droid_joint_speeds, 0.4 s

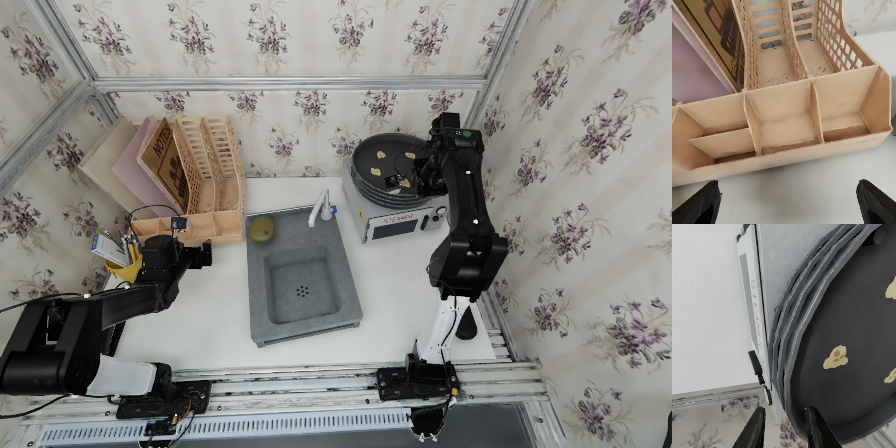R joints -9 111 123 -80 -5 -105, 423 -348 250, 38 5 -92, 92 13 38, 25. L joints -3 83 27 29 -3 5, 385 292 107, 89 1 -45, -4 -99 -10, 88. Camera -151 -71 844, 62 -6 -78, -7 -100 2

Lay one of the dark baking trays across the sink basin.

[-0.01, 0.02, -0.10, 0.11, -0.03, -0.04, 0.72, 0.00, 0.00, 0.00, 0.00, 0.00, 0.00, 0.00]
